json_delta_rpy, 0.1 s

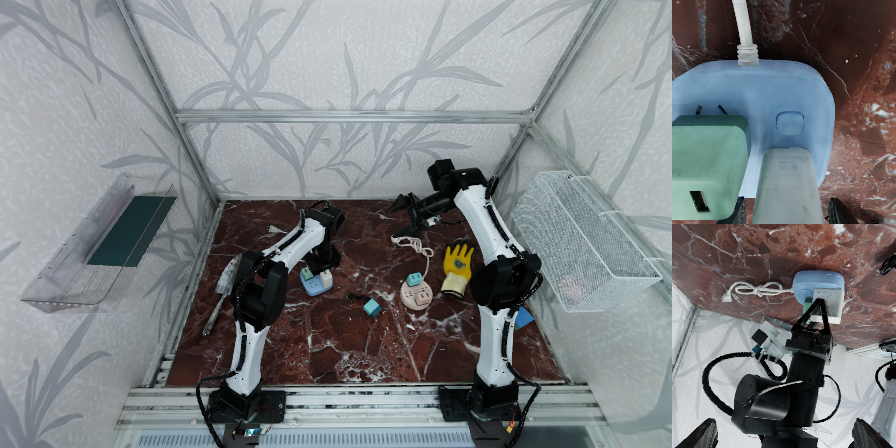R 424 -98 242, 0 77 -64, -96 -17 -21, 73. L 358 109 72, -5 -2 -100, 45 -89 -1, 43. Camera -80 77 864, 63 -1 -78, -1 -100 1

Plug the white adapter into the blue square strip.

{"right": {"grip": 0.79}, "left": {"position": {"x": -0.7, "y": 0.6, "z": 11.1}, "rotation": {"roll": 0.2, "pitch": 0.1, "yaw": 0.0}, "grip": 0.47}}
